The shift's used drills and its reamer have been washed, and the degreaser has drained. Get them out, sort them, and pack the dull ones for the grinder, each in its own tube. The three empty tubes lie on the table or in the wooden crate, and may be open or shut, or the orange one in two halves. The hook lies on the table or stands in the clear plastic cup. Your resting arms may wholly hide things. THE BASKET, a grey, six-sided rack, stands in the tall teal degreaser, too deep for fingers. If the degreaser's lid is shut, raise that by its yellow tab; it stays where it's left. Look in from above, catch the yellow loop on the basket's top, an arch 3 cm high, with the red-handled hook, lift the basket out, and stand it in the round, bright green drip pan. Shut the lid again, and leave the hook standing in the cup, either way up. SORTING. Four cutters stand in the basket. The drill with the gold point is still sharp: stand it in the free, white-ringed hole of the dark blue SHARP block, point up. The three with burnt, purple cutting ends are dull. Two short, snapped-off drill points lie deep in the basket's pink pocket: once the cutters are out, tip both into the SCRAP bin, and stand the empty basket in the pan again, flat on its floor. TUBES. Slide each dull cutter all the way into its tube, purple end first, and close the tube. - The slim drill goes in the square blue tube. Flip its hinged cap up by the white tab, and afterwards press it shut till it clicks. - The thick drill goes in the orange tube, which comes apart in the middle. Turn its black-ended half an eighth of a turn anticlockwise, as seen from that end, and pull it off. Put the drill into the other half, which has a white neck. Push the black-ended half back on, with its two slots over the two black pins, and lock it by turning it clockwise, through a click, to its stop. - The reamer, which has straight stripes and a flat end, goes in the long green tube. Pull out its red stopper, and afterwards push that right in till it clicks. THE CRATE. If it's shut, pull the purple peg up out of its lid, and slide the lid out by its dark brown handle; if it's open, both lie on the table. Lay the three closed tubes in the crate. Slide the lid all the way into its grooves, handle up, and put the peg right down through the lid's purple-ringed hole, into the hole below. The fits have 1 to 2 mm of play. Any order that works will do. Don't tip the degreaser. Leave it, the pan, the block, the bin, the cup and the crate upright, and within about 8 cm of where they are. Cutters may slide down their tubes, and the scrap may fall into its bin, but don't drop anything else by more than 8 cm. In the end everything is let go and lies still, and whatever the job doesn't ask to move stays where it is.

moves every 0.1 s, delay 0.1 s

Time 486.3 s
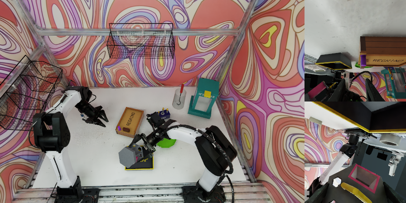C551 R479682318420532450558526423079 L437688364556581483528500596029

hold
R499499500508500496490
R498499499515500491490
R498500498521500487490
R499501496525499484490
R501506495526499482490
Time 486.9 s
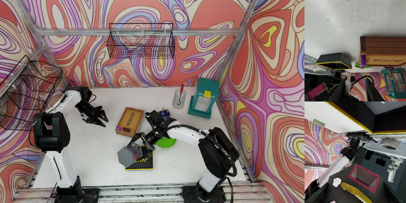C551 R477679317423547457561535429079 L437688364556581483528500596029

R502510497526500481490
R505512499526501480490
R506511501527501480490
R509510507528501481490
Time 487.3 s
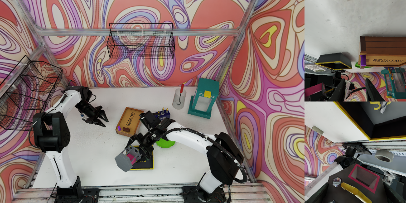C551 R476680315431564467567539437079 L437688364556581483528500596029

R512508511528501481490
R517508517529502481490
R520507519529501481490
R524505522529501481490
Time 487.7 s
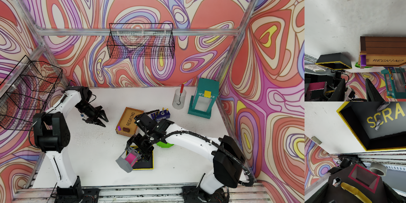C551 R479681317442580483573542447079 L437688364556581483528500596029

R526504525530501481490
R529503528530500480490
R530502529530500480490
R531500531530499480490
